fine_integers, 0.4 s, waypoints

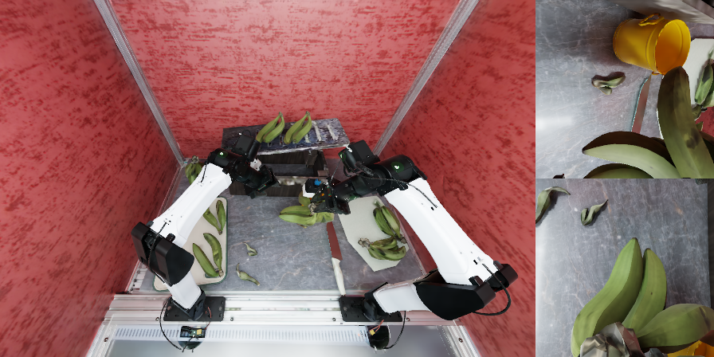R 247 -96 304, 9 57 -82, 99 1 12, 26. L 338 43 264, 19 -58 -79, 18 -77 61, 57. Camera -51 59 797, 63 -1 -77, 0 -100 1
24674,-9596,30351,-18710,-19505,-7087,2642,33823,4334,26418,24699,3078,1618,5693

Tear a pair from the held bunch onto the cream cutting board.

20581,-5192,28590,-16906,-19789,-5753,1576,31465,3945,25088,24525,3237,-1399,5622
